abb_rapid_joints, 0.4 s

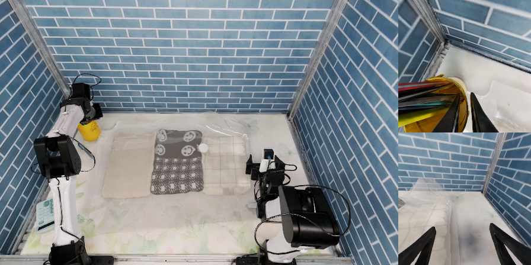R joints -3 88 12 67 3 -5, 368 -339 134, 98 -12 -16, -10 -99 9, 91. L joints 9 144 135 -44 -8 -11, 623 429 114, 57 23 -79, 38 -93 0, 18. Camera -143 -75 885, 65 -1 -76, 0 -100 1
T_ROB_R: MoveAbsJ [-3.1,88.5,12.3,67.2,3.5,-4.9], vmax, fine, tool0;
T_ROB_R: g_MoveTo 91.4;
T_ROB_L: MoveAbsJ [9.3,144.5,135.0,-43.6,-8.0,-10.7], vmax, fine, tool0;
T_ROB_L: g_MoveTo 17.5;

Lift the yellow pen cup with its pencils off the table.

T_ROB_L: MoveAbsJ [9.3,144.6,134.8,-43.6,-7.9,-10.8], vmax, fine, tool0;
T_ROB_L: g_MoveTo 6.3;
